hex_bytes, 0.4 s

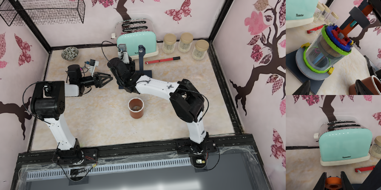R -99 677 570, -2 25 97, 100 0 2, 23. L -200 798 521, 93 16 33, 36 -64 -68, 65. Camera 915, -1 89 45, 100 1 0

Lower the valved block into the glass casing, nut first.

7F47FB805800800800FFF800800800800800800508
